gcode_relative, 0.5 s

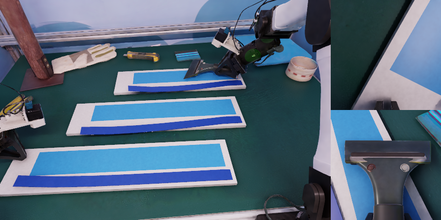R 505 -247 34, 30 68 -67, 91 -40 -1, 29. L 211 317 25, -1 -29 -96, -87 -47 15, 9. Camera -98 -37 462, 70 -2 -71, -6 -100 -3

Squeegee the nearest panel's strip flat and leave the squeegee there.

T1 G91 G1 X-20.3 Y0.8 Z64.2 A-0.4 B2.1 C0.4 S22.0
T2 G91 G1 X0.0 Y0.0 Z-0.2 A0.0 B0.0 C-0.2 S8.3
